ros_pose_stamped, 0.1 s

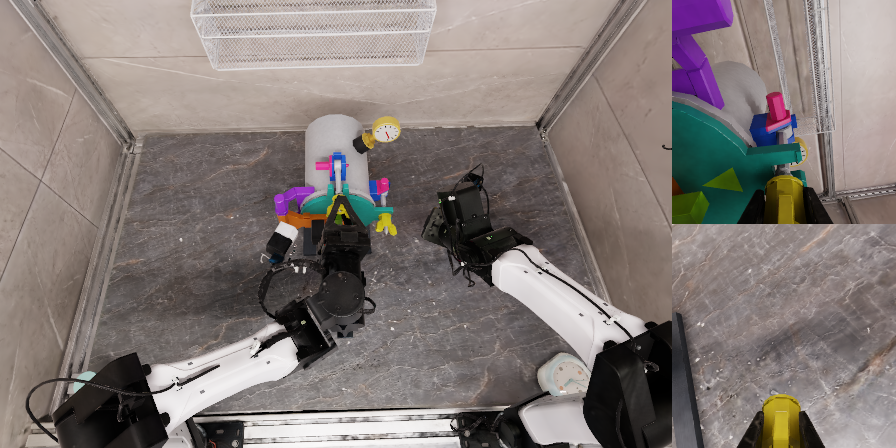R 397 -208 111, 62 -2 -79, -32 -92 -23, 21. L 341 10 292, 100 -2 2, -2 -18 98, 21. Camera 33 30 838, 45 -2 -89, -4 -100 0
right_pose: {position: {x: 0.3968, y: -0.2078, z: 0.1110}, orientation: {x: -0.926, y: 0.192, z: -0.321, w: 0.056}}
right_gripper: {position: 0.0209}
left_pose: {position: {x: 0.3409, y: 0.0100, z: 0.2920}, orientation: {x: 0.541, y: 0.444, z: 0.545, w: 0.462}}
left_gripper: {position: 0.0209}

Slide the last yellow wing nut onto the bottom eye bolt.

right_pose: {position: {x: 0.3833, y: -0.1964, z: 0.1231}, orientation: {x: -0.882, y: 0.149, z: -0.445, w: 0.050}}
right_gripper: {position: 0.0101}
left_pose: {position: {x: 0.3447, y: 0.0130, z: 0.2915}, orientation: {x: 0.642, y: 0.276, z: 0.655, w: 0.288}}
left_gripper: {position: 0.0101}
